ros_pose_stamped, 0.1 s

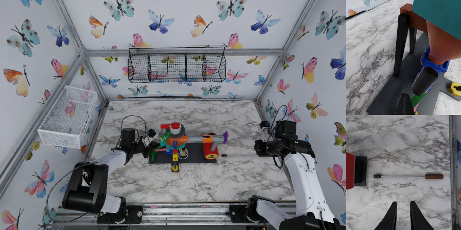R 247 -347 191, 48 0 -88, 1 -100 0, 22. L 313 147 100, 42 -75 -51, -86 -51 5, 0. Camera -114 60 881, 63 0 -77, -1 -100 0
right_pose: {position: {x: 0.2465, y: -0.3466, z: 0.1908}, orientation: {x: -0.969, y: -0.003, z: -0.246, w: 0.000}}
right_gripper: {position: 0.0222}
left_pose: {position: {x: 0.3132, y: 0.1468, z: 0.1003}, orientation: {x: 0.760, y: -0.421, z: 0.419, w: 0.264}}
left_gripper: {position: 0.0000}

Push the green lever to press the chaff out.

right_pose: {position: {x: 0.2463, y: -0.3464, z: 0.1907}, orientation: {x: -0.969, y: -0.003, z: -0.245, w: 0.001}}
right_gripper: {position: 0.0221}
left_pose: {position: {x: 0.3232, y: 0.1614, z: 0.1152}, orientation: {x: 0.756, y: -0.423, z: 0.438, w: 0.241}}
